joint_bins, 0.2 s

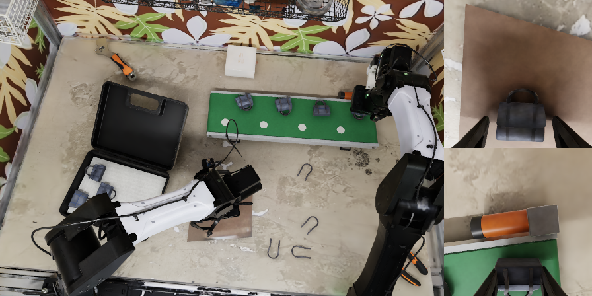R joints -7 137 121 -55 0 -1, 543 -366 64, 32 -4 -95, -12 -99 1, 44. L joints -55 114 75 -48 -5 -69, 230 19 20, 8 3 -100, 25 -97 -1, 67. Camera 62 -3 875, 37 2 -93, 8 -100 1

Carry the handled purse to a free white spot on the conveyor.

128 129 127 130 128 128 97 128 127 129 126 128 128 181
